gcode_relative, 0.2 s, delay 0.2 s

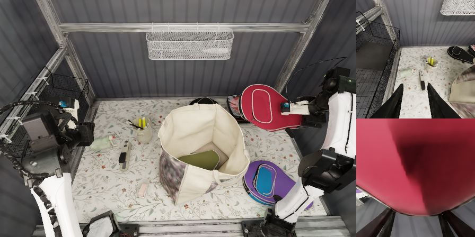R 348 -459 281, 35 -7 -94, 92 -17 35, 77. L 264 357 359, 86 0 -52, 0 -100 0, 45. Camera -137 53 865, 64 -2 -77, -2 -100 0

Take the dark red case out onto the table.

T1 G91 G1 X1.9 Y-6.2 Z-28.3 A-1.4 B3.8 C-0.6 S36.5
T2 G91 G1 X0.0 Y0.0 Z0.0 A0.0 B0.0 C0.0 S45.4
